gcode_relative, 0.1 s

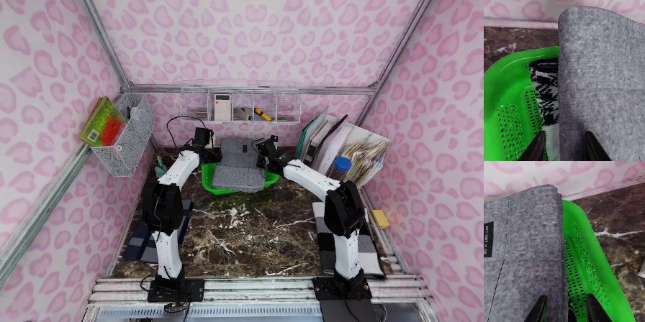R 497 -58 162, 73 1 -68, -14 -97 -17, 35. L 520 175 160, 57 -28 -77, -12 -96 26, 36. Camera -122 60 882, 65 0 -76, -1 -100 -1

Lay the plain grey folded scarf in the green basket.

T1 G91 G1 X0.5 Y-0.9 Z0.1 A-0.1 B-0.1 C-0.2 S35.5
T2 G91 G1 X-0.2 Y-0.1 Z-0.8 A0.0 B0.3 C0.2 S36.0
